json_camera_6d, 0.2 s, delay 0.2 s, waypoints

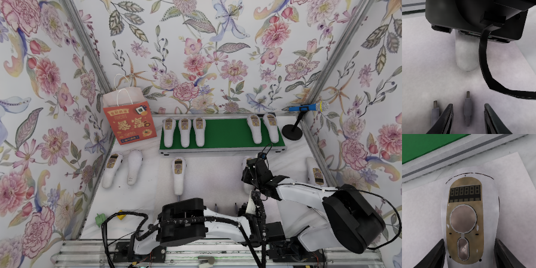R 234 191 923, -6 -1 100, 95 29 6, 57. L 205 307 820, 16 -22 96, 98 15 -13, 37. Camera 875, -1 -64 -76
{"right": {"position": [0.234, 0.191, 0.923], "rotation": [0.295, -0.956, 0.004, 0.954, 0.294, 0.059], "gripper": 0.057}, "left": {"position": [0.205, 0.307, 0.820], "rotation": [0.118, -0.963, -0.242, 0.980, 0.152, -0.127], "gripper": 0.037}}

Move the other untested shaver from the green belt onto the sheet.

{"right": {"position": [0.238, 0.197, 0.924], "rotation": [0.273, -0.962, 0.028, 0.961, 0.274, 0.038], "gripper": 0.034}, "left": {"position": [0.205, 0.307, 0.820], "rotation": [0.121, -0.964, -0.237, 0.979, 0.155, -0.129], "gripper": 0.036}}
